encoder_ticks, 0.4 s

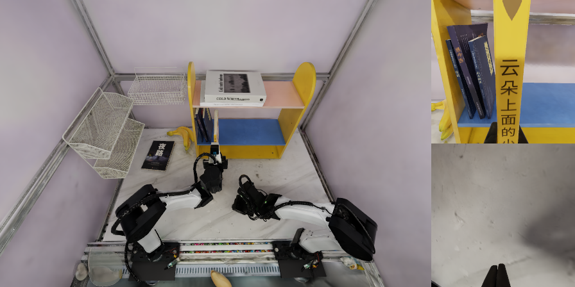R joints 52 78 33 -10 -5 69, 180 -44 44, 27 49 -83, -18 -82 -54, 0. L joints -52 94 47 53 -51 4, 362 43 266, 100 -3 7, -3 -100 2, 9. Camera -117 50 893, 63 -1 -78, -1 -100 0
2634,2937,2420,1930,1993,2829,0,1457,3117,2581,2655,1468,2098,9

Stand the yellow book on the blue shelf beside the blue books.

2634,2937,2420,1930,1993,2829,0,1470,3144,2600,2655,1476,2093,0
